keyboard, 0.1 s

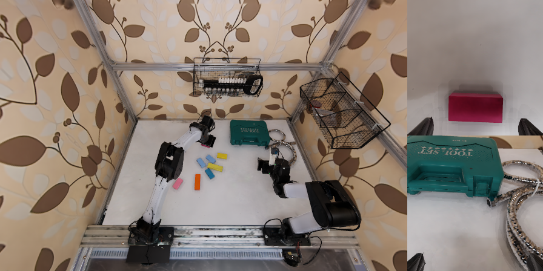R 353 819 491, 4 44 90, 100 -2 -4, 93. L 4 842 639, 13 91 38, 93 3 -37, 80. Camera 889, -1 77 63, 100 1 0

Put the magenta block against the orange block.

-
